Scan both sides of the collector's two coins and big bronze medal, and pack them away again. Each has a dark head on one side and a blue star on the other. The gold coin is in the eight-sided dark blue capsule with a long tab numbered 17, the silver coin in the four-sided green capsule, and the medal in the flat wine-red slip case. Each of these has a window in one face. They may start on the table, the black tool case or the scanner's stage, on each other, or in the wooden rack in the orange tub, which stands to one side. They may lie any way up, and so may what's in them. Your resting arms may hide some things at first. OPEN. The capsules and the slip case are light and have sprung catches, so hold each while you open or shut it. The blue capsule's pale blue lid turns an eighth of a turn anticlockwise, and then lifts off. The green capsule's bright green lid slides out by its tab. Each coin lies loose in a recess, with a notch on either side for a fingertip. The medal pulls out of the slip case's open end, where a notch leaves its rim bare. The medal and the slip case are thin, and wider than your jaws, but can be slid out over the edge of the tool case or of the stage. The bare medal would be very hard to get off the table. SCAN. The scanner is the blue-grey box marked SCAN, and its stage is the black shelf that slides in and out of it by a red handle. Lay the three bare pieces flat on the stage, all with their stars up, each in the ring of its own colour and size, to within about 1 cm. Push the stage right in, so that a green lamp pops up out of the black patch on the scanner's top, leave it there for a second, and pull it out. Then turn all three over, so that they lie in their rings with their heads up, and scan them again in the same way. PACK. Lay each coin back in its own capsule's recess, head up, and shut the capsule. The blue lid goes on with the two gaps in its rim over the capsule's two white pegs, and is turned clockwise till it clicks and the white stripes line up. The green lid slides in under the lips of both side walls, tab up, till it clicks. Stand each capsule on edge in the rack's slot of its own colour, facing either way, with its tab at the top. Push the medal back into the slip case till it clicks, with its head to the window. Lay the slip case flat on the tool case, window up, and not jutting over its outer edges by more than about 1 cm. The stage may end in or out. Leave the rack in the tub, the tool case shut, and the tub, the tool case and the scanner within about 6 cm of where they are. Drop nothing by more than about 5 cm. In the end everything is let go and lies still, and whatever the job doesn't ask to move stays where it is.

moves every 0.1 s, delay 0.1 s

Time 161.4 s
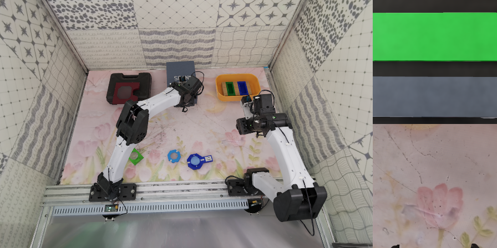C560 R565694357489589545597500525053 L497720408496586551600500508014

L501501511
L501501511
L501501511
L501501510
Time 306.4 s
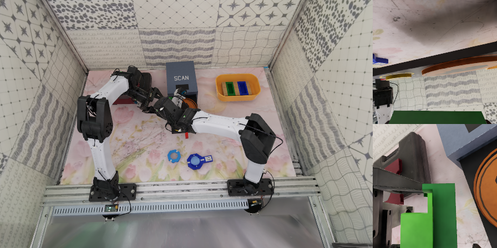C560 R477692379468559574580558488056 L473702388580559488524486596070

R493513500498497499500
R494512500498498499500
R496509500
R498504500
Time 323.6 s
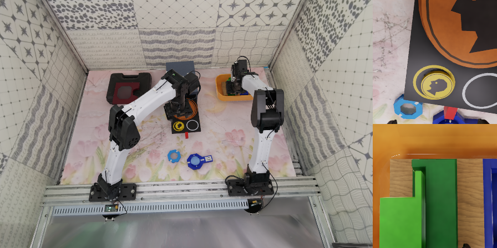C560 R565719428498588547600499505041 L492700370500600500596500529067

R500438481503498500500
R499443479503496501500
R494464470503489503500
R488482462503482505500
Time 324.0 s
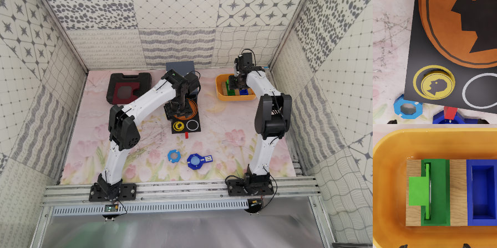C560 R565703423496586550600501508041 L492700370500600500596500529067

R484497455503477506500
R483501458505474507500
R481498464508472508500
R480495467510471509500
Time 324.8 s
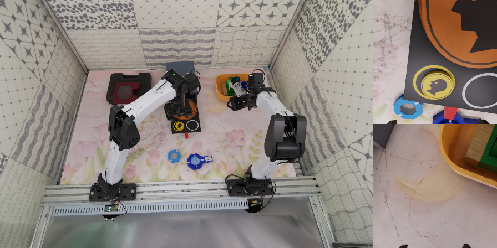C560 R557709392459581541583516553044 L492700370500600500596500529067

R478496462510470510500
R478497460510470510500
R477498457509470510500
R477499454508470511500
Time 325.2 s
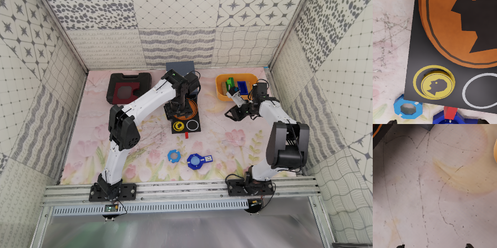C560 R554710382444576534568518571045 L492700370500600500596500529067

R477500452507470511505
R477501451507470511505
R477501449506471511500
R477500449506471512500
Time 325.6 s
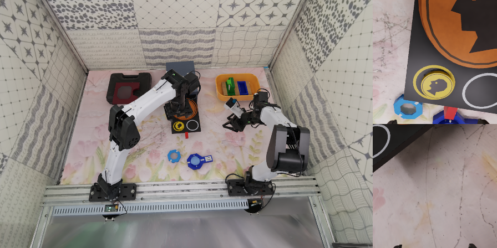C560 R549714369431569521545519587049 L492700370500600500596500529067

R478499448506471512500
R478499448506471513500
R483498460503479511500
R483499459502480511500
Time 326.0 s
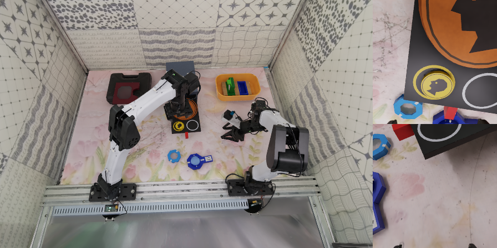C560 R544715356422563504518515597049 L492700370500600500596500529067

R482500457502479511500
R485499463500483510500
R486499463499483510500
R486498465499483510500
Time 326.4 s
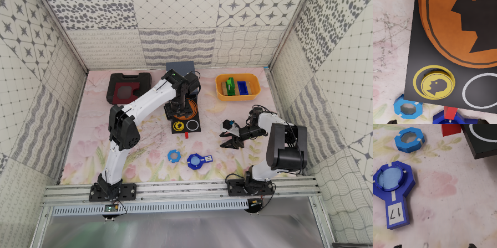C560 R542717349419559495503512599049 L492700370500600500596500529067

R485498464498483509500
R488496470497488508500
R489497476498492508500
R489500480498494508500
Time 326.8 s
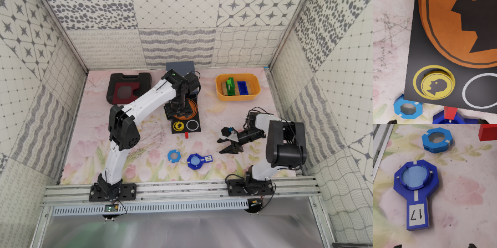C560 R540719341418556485488509599049 L492700370500600500596500529067

R488501482498495508500
R489501487498496507500
R490501490499497507500
R491501490499498506500
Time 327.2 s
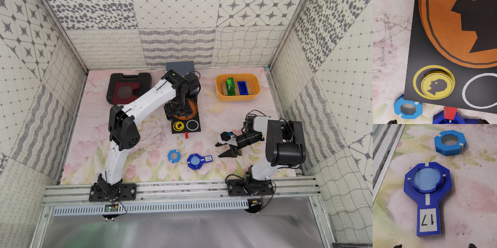C560 R538721338417553482483507598049 L492700370500600500596500529067

R491501489499498506500
R492500490498498506500
R493497493498498506500
R494496494497499505500
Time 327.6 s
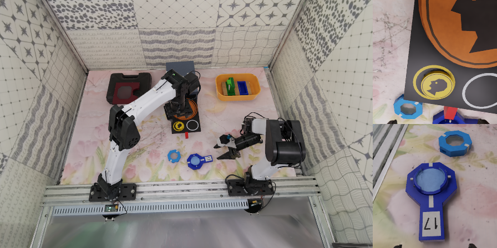C560 R537723337417552481481505598049 L492700370500600500596500529067

R495495494497500505500
R495494493496500504500
R496494493495500504500
R496493493495500504500
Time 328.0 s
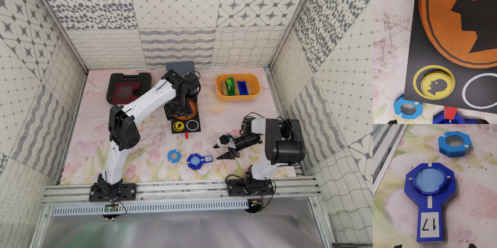C560 R536723337416551481481504598049 L492700370500600500596500529067

R496494493495500503500
R497495494496500502500
R498497495497500501500
R500499497
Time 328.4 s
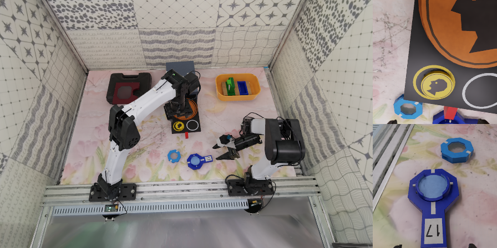C560 R535721336415549480481507598049 L492700370500600500596500529067

hold
hold
hold
R490507499504500503500
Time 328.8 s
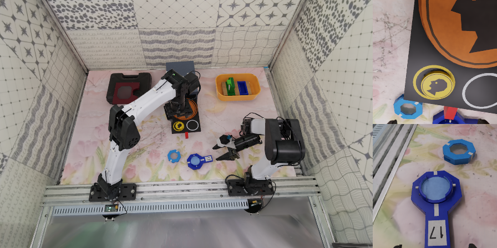C560 R535721335415548479481508598049 L492700370500600500596500529067

R481513497507500505500
R481513499508500505500
R485513508509502505500
R489513516509503504500
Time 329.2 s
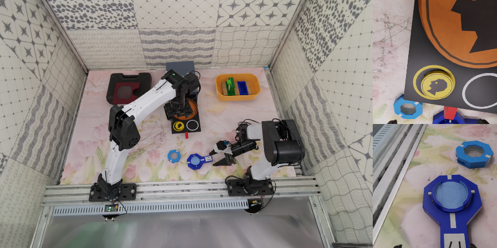C560 R531726330414545478478506597049 L492700370500600500596500529067

R490515513507502504500
R492514510505502503500
R495512511505502502500
R497509511505501502500
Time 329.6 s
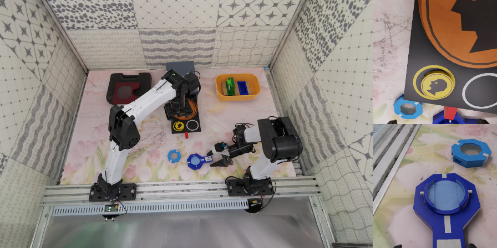C560 R528730331412544480479504598049 L492700370500600500596500529067

R498509510505501501500
R498509509504501501500
R499511508504501500500
R499510507503500500500
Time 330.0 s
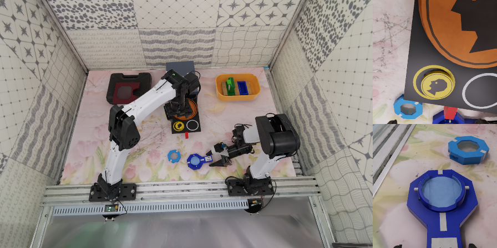C560 R528733332412543481480503598049 L492700370500600500596500529067

R499507506503500500500
R499504506504500500500
R499502507505500500500
R499502506505500500500
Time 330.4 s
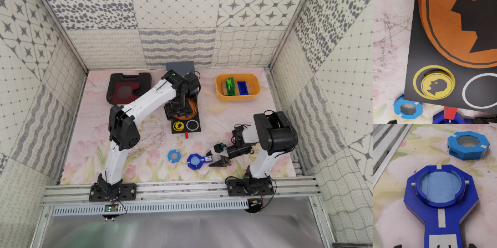C560 R528734332412543481480502598049 L492700370500600500596500529067

R499501505504500500500
R499501505504500500500
R499501504
R500501503
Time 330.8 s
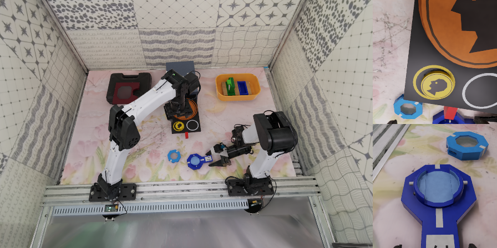C560 R528734333412543482480499598049 L492700370500600500596500529067

hold
hold
R500500501500500500471
R500500500500500500471
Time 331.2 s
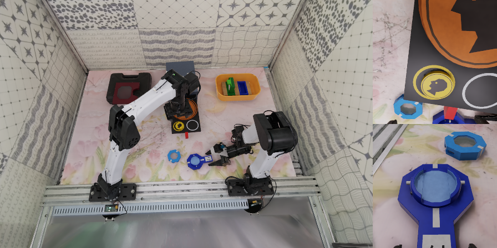C560 R528734333411543482480498598037 L492700370500600500596500529067

R500500500500500500483
R500500500499500500491
R500500500500500500491
R500500500500500500491
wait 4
L500510498501499499500
L500520497
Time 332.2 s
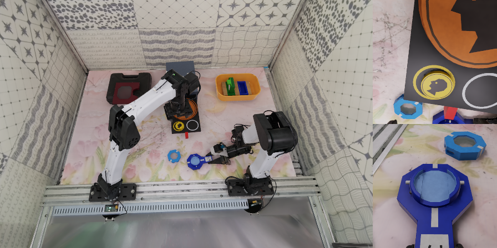C560 R528734333411543482480498598030 L493701370500600500596500529067

L500526496
L504519499503499497500
L507508502505499495500
L507503502505499495500
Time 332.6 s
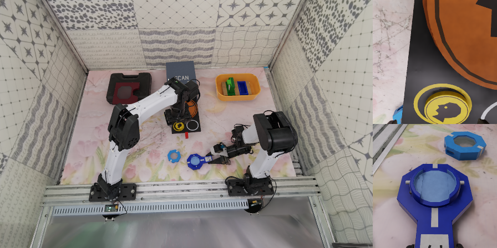C560 R528734333411543482480499598030 L491712369497600497596504529067

L505501502504499495500
L503499501504499496500
L502499500503499497500
L502498500503499497500
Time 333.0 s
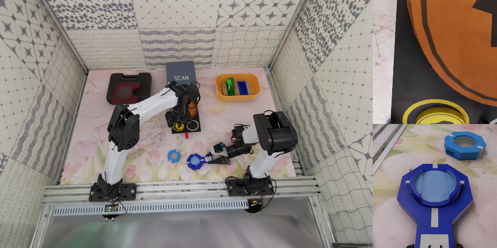C560 R528734333411543482480499598030 L492715369499600499596501529067

L501499499502499497500
L500501498
L500500498
hold
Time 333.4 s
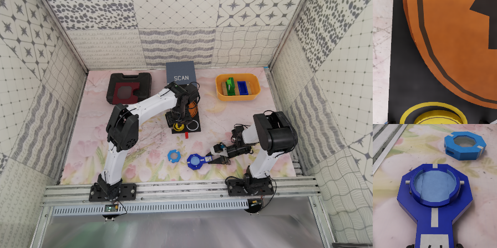C560 R528734333411543482480499598030 L493716369500600500596500529067

L501501499500500500500
L502502500
L502502500
L502501500
L502501500500501500467
L502501500500501500467
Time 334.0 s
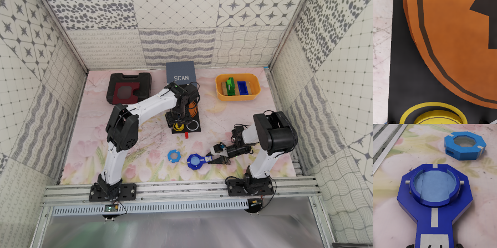C560 R528734333411543482480499598030 L493715370501600500596499529052

L501502499500501500482
L501502499500500500495
L501502499500500500495
L501502499500501500495
L501502500500501500505
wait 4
L501489498500502500500
L502477495500504500500
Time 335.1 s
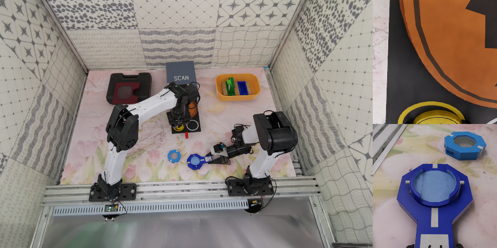C560 R528734333411543482480499598030 L493715370501600500596499528040

L502476493499512499500
L500477491499519499500
L497484487498524500500
L498485486498526499500
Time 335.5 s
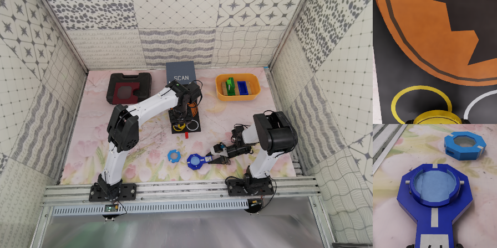C560 R528734333411543482480499598030 L495712368501600500599499514040

L500484485498527498500
L501483485499528497500
L500481485499528497500
L500480485499528496500
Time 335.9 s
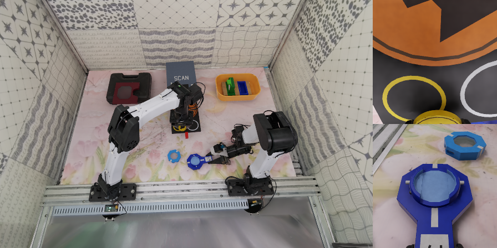C560 R528734333411543482480499598030 L497712365502600498599498488040

L499479484499528496500
L499478484499528495500
L499477484500529495500
L499476484500529495500
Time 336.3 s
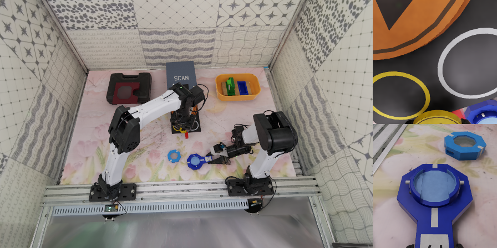C560 R528734333411543482480499598030 L499711362503600495592496461040

L498477483499529496500
L498478483499528496500
L499478484499528495500
L500478485499528494500
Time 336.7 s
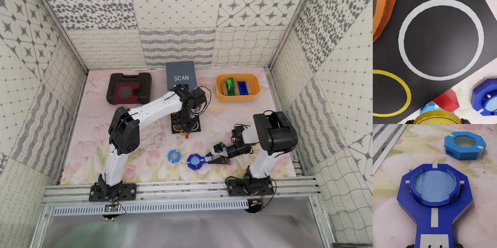C560 R528734333411543482480499598030 L500711358502600493578494437040

L501478485499528494500
L501478485500528494500
L501478484500529494500
L502478485499529494500
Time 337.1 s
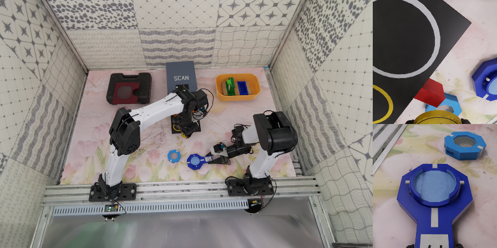C560 R528734333411543482480499598030 L502710354502599490555491417040

L501479485499528494500
L501480486499528493500
L502482485499528493500
L502483485499528492500
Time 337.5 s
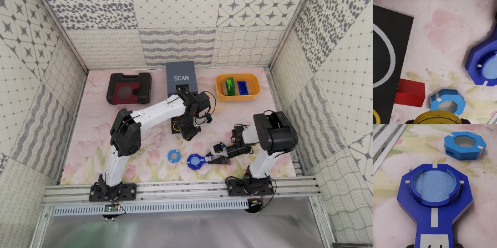C560 R528734333411543482480499598030 L503710351502599489533489406040

L502484484499528492500
L501485484499528491500
L502486484499528491500
L503485485499528490500
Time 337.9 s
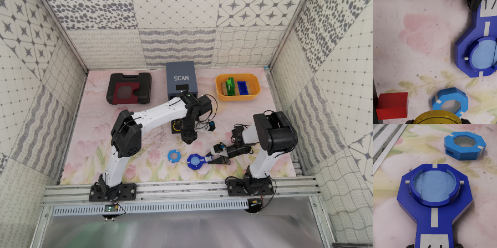C560 R528734333411543482480499598030 L504711347501599486502486401040

L505486485499528489500
L504487485499528489500
L504488485499528489500
L505488485499528489500
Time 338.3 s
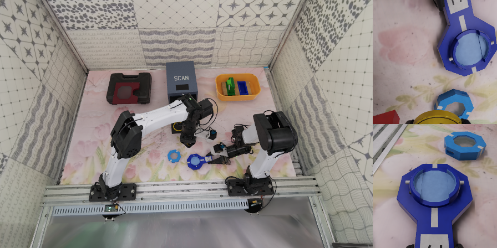C560 R528734333411543482480499598030 L505713343502599484478485404040

L505488485499528488500
L505489485498528488500
L505489485498528489500
L506490485498528489500
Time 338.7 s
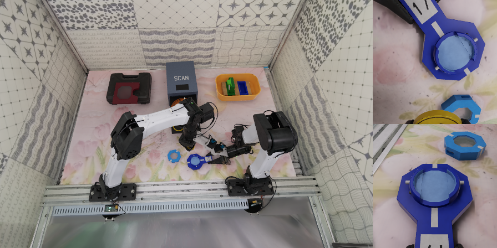C560 R528734333411543482480499598030 L507715340503598482449487415040

L506491484498528489500
L505493483497528490500
L504494484497528490500
L505495484497527490500
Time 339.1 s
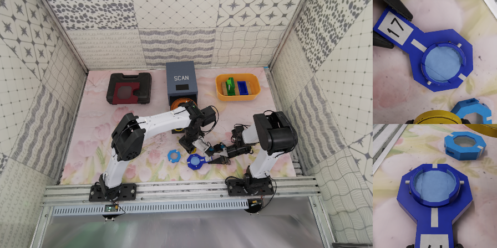C560 R528734333411543482480499598030 L509717336504598481427490432040

L504497484497527490500
L504498483497528491500
L504498484496528491500
L504499484496528491500
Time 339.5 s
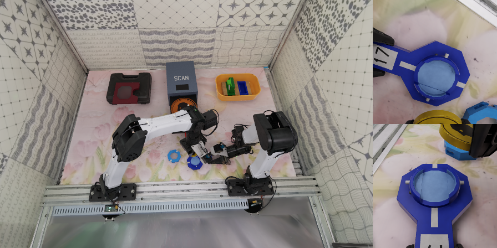C560 R528734333411543482480499598030 L510718333505598480413494452040

L503503485496526492500
L502507485496525494500
L501509487496518496500
L500509490495511497500
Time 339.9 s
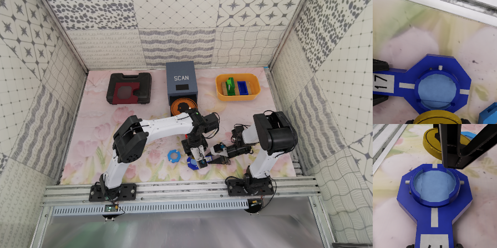C560 R528734333411543482480499598030 L512721331505598479403500474040

L498508492495505498500
L499507493495502498500
L499506494496501499500
L499506494496500499500
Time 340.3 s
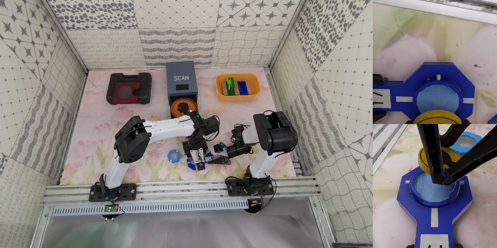C560 R528734333411543482480499598030 L512724330505597478402501479040

L498505494496500499500
L498502493496499500500
L498500494495499500500
L498498494495499500500
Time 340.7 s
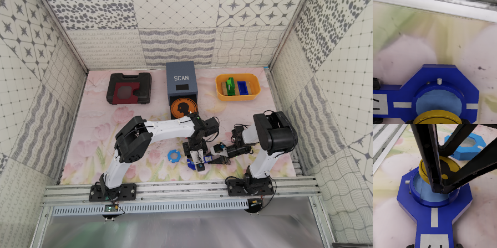C560 R528734333411543482480499598030 L512726330506597478402501479040

L498497494496499500500
L498496494496499499500
L498496494496499499500
L498496494496499500500
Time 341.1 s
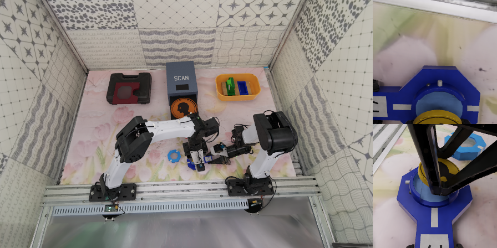C560 R528734333411543482480499598030 L512727329506597477402501479040

L498495496
L498495498
L498496499
L499496500
